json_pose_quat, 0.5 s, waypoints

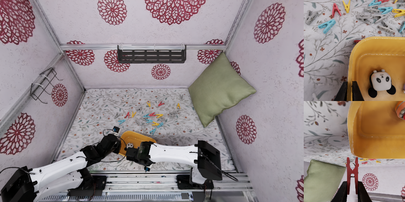R 167 -82 133, 63 -24 -73, 36 93 0, 15. L 220 152 70, 65 -23 -72, -34 -94 0, 7. Camera -127 -61 883, 64 0 -77, -1 -100 0
{"right": {"position": [0.167, -0.082, 0.133], "rotation": [0.359, 0.173, 0.915, -0.065], "gripper": 0.015}, "left": {"position": [0.220, 0.152, 0.070], "rotation": [0.064, 0.914, -0.160, 0.368], "gripper": 0.007}}

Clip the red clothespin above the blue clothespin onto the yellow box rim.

{"right": {"position": [0.165, -0.079, 0.126], "rotation": [0.354, 0.171, 0.917, -0.074], "gripper": 0.010}, "left": {"position": [0.221, 0.152, 0.070], "rotation": [0.063, 0.914, -0.161, 0.368], "gripper": 0.002}}
